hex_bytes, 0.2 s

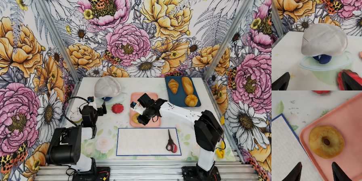R 33 794 432, -34 92 21, 54 0 84, 54. L -269 766 528, -1 27 96, 100 -6 3, 93. Camera 886, -1 76 65, 100 1 0

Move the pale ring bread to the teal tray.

8067C480B81B7EC7EE6B6800800800800800800000
